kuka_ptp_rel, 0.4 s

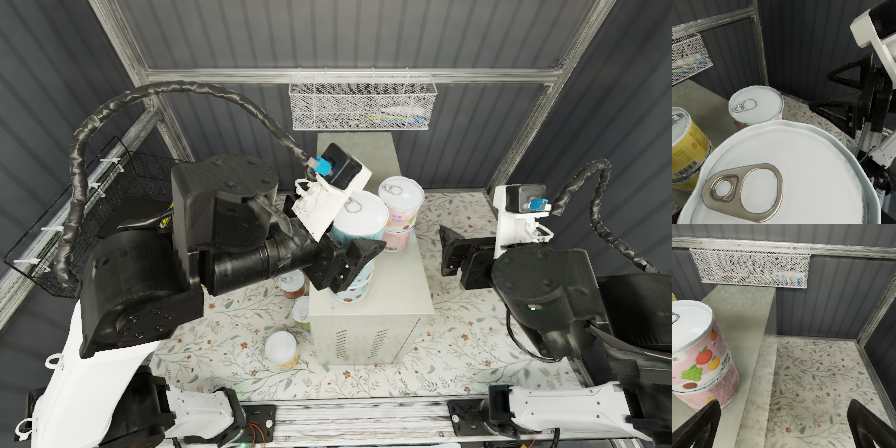R joints 71 68 103 -73 64 34, 208 -160 453, 96 5 -28, 6 -100 2, 90. L joints -58 81 128 -68 -1 0, 177 26 505, 51 -78 -36, -84 -54 -1, 74. Camera -51 60 794, 63 -1 -77, -2 -100 -1

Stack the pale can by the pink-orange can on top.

R: GRIP(91.4)
L: PTP_REL {A1 -0.03, A2 -3.24, A3 -7.21, A4 3.73, A5 0.19, A6 -0.10}
L: GRIP(32.4)
